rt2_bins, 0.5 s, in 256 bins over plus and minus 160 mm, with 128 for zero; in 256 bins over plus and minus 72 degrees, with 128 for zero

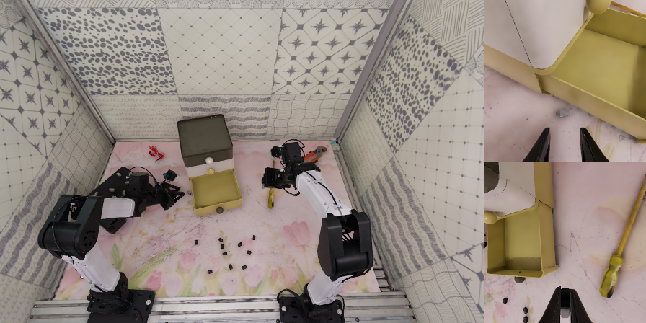R 399 -154 151, 37 46 -81, 20 -89 -41, 11. L 391 191 52, 56 -61 -56, -71 -70 4, 31. Camera -91 -79 908, 61 2 -79, 4 -100 1

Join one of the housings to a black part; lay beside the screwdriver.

0 142 93 80 98 153 112 255 128 127 124 128 128 128 169
